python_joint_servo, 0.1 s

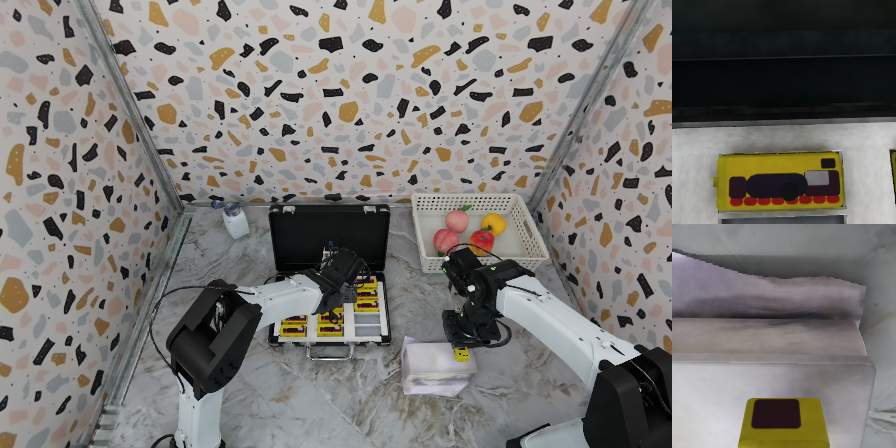R joints 20 83 62 -69 -1 19, 223 -218 110, -1 0 -100, 4 -100 0, 24. L joints -40 112 72 -19 -25 -33, 400 64 62, 64 2 -77, 1 -100 -1, 82. Camera -126 47 873, 67 0 -74, 1 -100 0
right.servo_j([0.357, 1.457, 1.085, -1.202, -0.020, 0.325])
right.gripper.move(0.024)
left.servo_j([-0.698, 1.947, 1.254, -0.333, -0.436, -0.571])
left.gripper.move(0.082)

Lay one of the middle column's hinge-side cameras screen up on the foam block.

right.servo_j([0.359, 1.462, 1.015, -1.121, -0.023, 0.328])
right.gripper.move(0.014)
left.servo_j([-0.668, 2.019, 1.290, -0.288, -0.417, -0.544])
left.gripper.move(0.081)
